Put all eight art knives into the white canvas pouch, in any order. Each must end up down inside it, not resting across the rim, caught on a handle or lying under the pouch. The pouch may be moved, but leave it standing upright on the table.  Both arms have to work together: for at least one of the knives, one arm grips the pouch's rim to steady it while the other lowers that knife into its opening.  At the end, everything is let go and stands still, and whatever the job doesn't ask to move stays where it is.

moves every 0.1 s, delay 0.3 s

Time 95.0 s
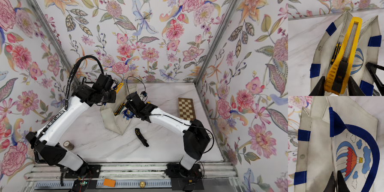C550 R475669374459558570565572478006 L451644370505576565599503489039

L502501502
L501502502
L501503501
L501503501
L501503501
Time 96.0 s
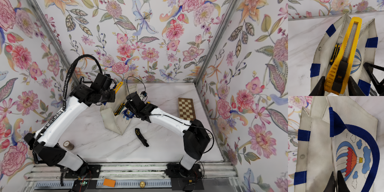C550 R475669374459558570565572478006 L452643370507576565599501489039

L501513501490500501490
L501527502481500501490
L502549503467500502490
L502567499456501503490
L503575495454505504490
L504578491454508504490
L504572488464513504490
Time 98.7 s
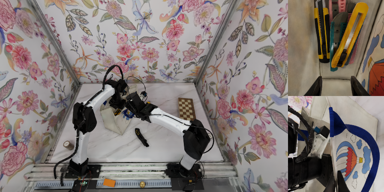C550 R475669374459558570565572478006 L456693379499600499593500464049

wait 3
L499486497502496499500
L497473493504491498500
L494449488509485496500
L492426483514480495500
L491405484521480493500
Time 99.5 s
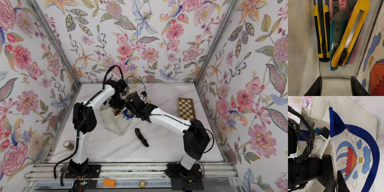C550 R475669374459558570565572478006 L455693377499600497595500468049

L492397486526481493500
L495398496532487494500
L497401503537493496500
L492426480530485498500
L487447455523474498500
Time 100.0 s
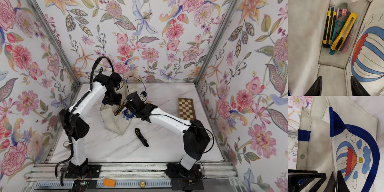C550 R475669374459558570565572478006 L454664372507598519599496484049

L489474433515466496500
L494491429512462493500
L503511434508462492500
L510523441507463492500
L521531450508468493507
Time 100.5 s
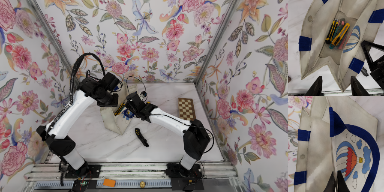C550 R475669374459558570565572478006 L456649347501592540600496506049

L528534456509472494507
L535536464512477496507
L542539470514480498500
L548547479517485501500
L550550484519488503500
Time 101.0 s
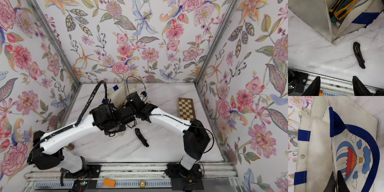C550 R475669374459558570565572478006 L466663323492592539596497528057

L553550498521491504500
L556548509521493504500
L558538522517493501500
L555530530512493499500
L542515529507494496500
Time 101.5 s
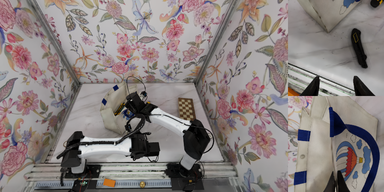C550 R475669374459558570565572478006 L487689312475583550593506536058

L529507527504495497500
L512497520504497498500
L505493512504499499500
L497492507504500501500
L498492506504501501500
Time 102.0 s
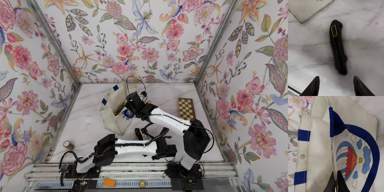C550 R475669374459558570565572478006 L505702320473581552590502544058

L497492506504500501500
L497492506503500501500
L498492506503501501500
L499493506503500500500
L500494505
L500495504
L500496502
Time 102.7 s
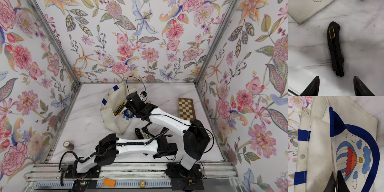C550 R475669374459558570565572478006 L504701321472580553590503544058

L500498500
hold
hold
hold
hold
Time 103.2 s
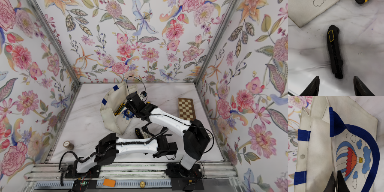C550 R475669374459558570565572478006 L504700322472579554590502544058

L501498499
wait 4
L498510504500501500500
L496521509500502500500
L494534513
L496540516
L500536514501502498500
L503532512501503498500
L503528509501503498500
L502526509
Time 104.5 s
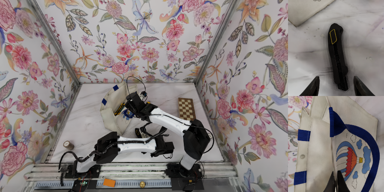C550 R475669374459558570565572478006 L501710325471579553590503544058

L500521507500502501494
L500516505500502501494
L499513504
L497513502500502503500
L496513502500502504500
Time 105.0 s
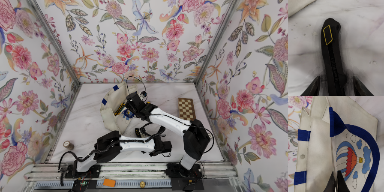C550 R475669374459558570565572478006 L502715327475580554590499543053

L495512502500501504500
L496511502500501503460
L497510502500501503460
L498509501500501503466
L498509500500500502465
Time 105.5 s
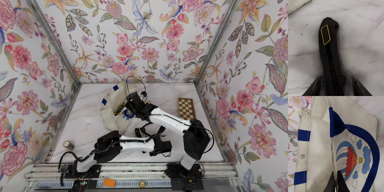C550 R475669374459558570565572478006 L502716328475580555591500542036

L498509500499500502466
L498509499
L498508498
L497508498
L497508498
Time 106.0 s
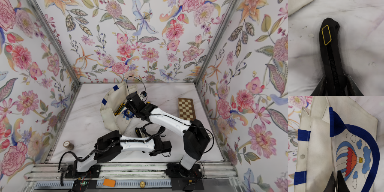C550 R475669374459558570565572478006 L502716328475579556591500541036

L498508498
L498508498
L498508498
L497508498
L498508498
L497508498
L498494498
L498481497
L493461484496506503490
L489442472493512504490
L482422459490521502490
L476406449489528499490
L466402448488532498490
L460408451488534497490
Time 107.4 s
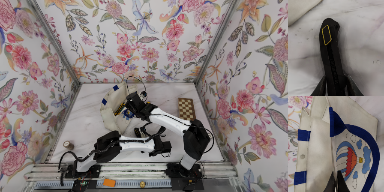C550 R475669374459558570565572478006 L498706322476581554595508530036

L453416460489535496490
L448420465490535494490
L445420476493533489490
L443419483495531485490
L442422496499526482490
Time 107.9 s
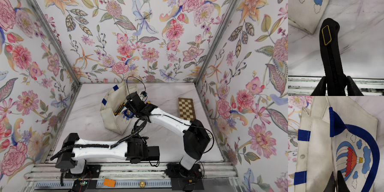C550 R475669374459558570565572478006 L483674307503588547599502489036

L443424506503521480490
L447429524508510481490
L453429535512504481490
L463440551515498488490
L472451562516496494490
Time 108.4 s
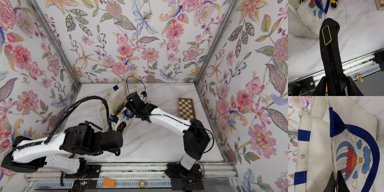C550 R475669374459558570565572478006 L461647311530584546594484469036

L485469570513501501490
L497480575511506504490
L508491577509517506490
L514494576508525504490
L517489568510532500490
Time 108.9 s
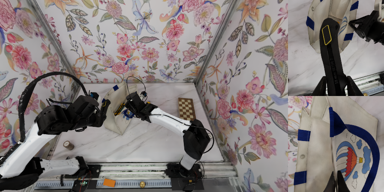C550 R475669374459558570565572478006 L447640337518581556598491482036

L521482560513535496490
L525475543515534493490
L526470531516531492490
L523465517516523491490
L519461509516515491490
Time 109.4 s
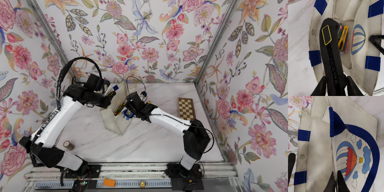C550 R475669374459558570565572478006 L447652366521588543590500456036

L515461504514509491490
L513462503513506491490
L512463502513505491490
L511465502512504491490
L509468501511503492490
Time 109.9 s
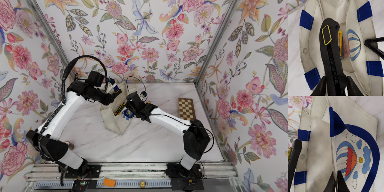C550 R475669374459558570565572478006 L449652369528586542583501445036

L506473499509502494490
L503482498506501496490
L502493499
hold
L500505500
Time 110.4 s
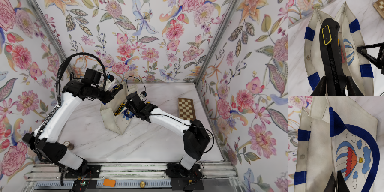C550 R475669374459558570565572478006 L452643370536578551581500442036

L500505501
L500505501
L500505501
L499505501
L499504501
L499504501
L500504500
L500504500
L499503500
L499502500
L499502500
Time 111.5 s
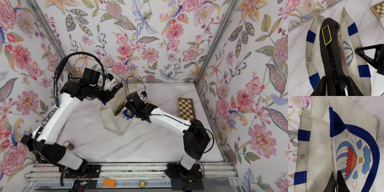C550 R475669374459558570565572478006 L452643370536578551581500442036

L499502499
L499502499
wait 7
L501513501493500505490
L502527502486500510490
L503547504476500518490
L503561504470500522490
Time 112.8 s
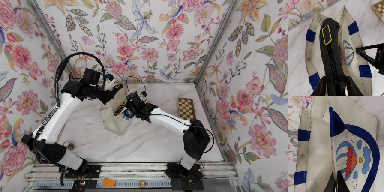C550 R475669374459558570565572478006 L452644370535579550582500442036

L500568501468499523490
L497569498468497523490
L496564497473493518490
L497558500479491514490
L497548500486490509507
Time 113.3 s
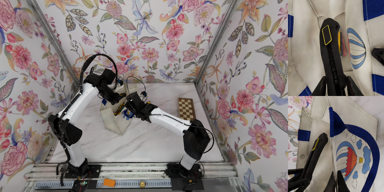C550 R475669374459558570565572478006 L455668375513597518581500442036

L499538503492490505500
L500531503495491503500
L501530504496492503500
L501523503496494502500
L500516500497496502500
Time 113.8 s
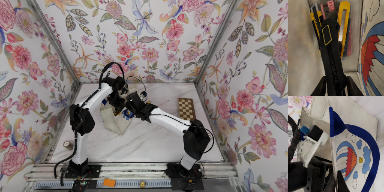C550 R475669374459558570565572478006 L456687377502600501587499450036

L498509497497498502514
L497508495496499503513
L497507495496499503508
L497507494496499503500
L498506495496499502500
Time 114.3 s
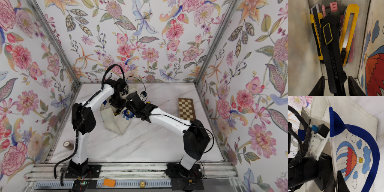C550 R475669374459558570565572478006 L456691379502600502589499454048

L498504496497500502500
L498502496
L499500497
L500498499
L500498500
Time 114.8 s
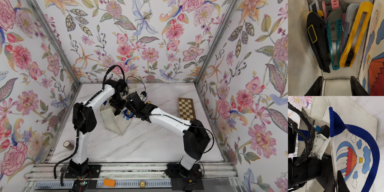C550 R475669374459558570565572478006 L456694378500600499589500455048

L500498501
L500498501
L501498502
L501498502
L501499501
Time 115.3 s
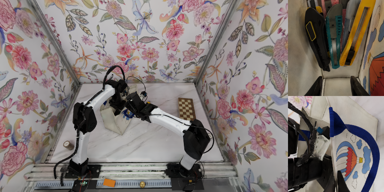C550 R475669374459558570565572478006 L456693378499600498589500455048

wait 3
L498489496502502499500
L497477493503504498500
L495455488507508496500
L493433483511511494500
L493414482517513490500
L493406482521513488500
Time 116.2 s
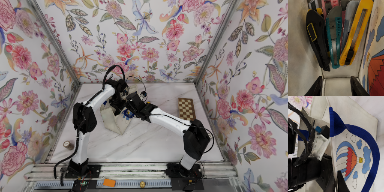C550 R475669374459558570565572478006 L456691377500600499588500453048

L496408490525507484500
L499414497528501481500
L492421498525495483500
L484423498524490485500
R500488500 L475432494519489487500
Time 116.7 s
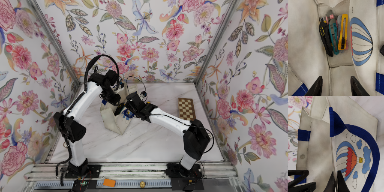C550 R475669374459558570565572478006 L453659371514596524583502444048

R500475500 L469440489516489489500
R500462501 L470454487512491491500
R500449501 L477466487509494493500
R513449497503500503494 L489479491506498495500
R524449493505500506494 L497488495504499496500
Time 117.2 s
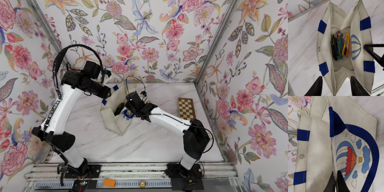C550 R475668373461563567569568476006 L443635369521585548590502456048

R540452488507500508494 L502493498503500496500
R554454483508500509494 L504496499503501497500
R565455480509500510494 L508500500503501497500
R568456480510500511494 L511501502504501496500
R569457479511499511494 L516503504505501496500
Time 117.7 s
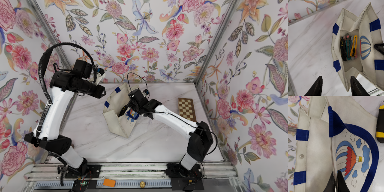C550 R489665366461568562573564476006 L441635367521585549591502458048

R569458477511498510494 L519505506506501496500
R568458476512496510494 L523510509507500496500
R567459475513494509494 L526514511507500496500
R563460475514493509494 L531520514507499496505
R558461476515491507494 L536524517508499496505
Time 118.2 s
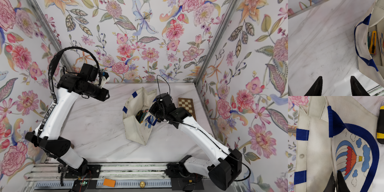C550 R521664354460569560571565472006 L447643367522587544589500455048

R546462479516489505494 L542531520508499495500
R535463481517486504494 L546536523509499495500
R524463485518486502494 L552544528508498495500
R518464488518487501494 L556552531507498495500
R506475495519488499494 L560558533507498495500
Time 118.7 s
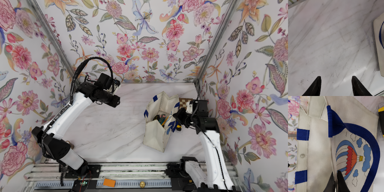C550 R547663345457568559565569468006 L460659368523587543588501452053

R497486501520490498494 L560559532507497494500
R493498505519492498494 L559555532508497494500
R494507507517494499494 L558552531508497493500
R498507509514497499494 L549542528508497493500
R500504510512499499494 L542533526508497493500
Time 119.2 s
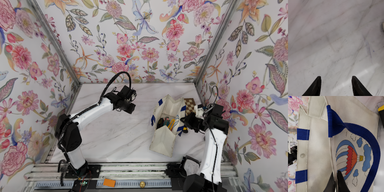C550 R553666340451565558566571477006 L482687375522588542587502451053

R503497510509501498494 L528510522508497493500
R504495509508501497494 L519493519508497493500
R505495508506501497494 L512483516508497493500
R505495508506502497494 L510483514507498494500
R505495508506502496494 L507486511506498495500
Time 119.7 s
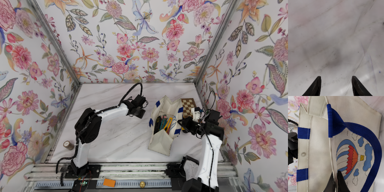C550 R551669340447559561565574485006 L494705379522587544587502452053

R505495508506502496494 L507487509505499496500
R506495508506502496494 L506488508504499496500
R506495508506502496494 L504491506503499497500
R506495508506502496494 L502494503
R506495508506502496494 L500497501
